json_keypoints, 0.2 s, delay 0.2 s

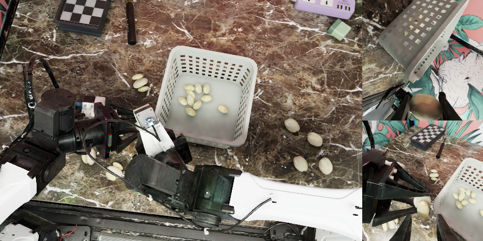R 201 59 188, 74 38 -55, 44 -90 -3, 31. L 235 85 158, 32 -84 -43, 59 -18 79, 37. Camera -10 -7 883, 33 0 -94, -1 -100 -1
{"right": {"points": [112.2, 13.6, 254.5, 190.0, 82.3, 189.0, 212.6, 36.2, 187.6]}, "left": {"points": [196.0, 186.8, 209.2, 251.4, 80.5, 180.5, 218.2, 90.5, 135.6]}}

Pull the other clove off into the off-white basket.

{"right": {"points": [116.6, 24.0, 241.4, 201.7, 87.8, 180.0, 221.7, 40.1, 180.0]}, "left": {"points": [196.0, 186.8, 209.3, 240.7, 83.7, 166.1, 229.0, 87.2, 150.2]}}
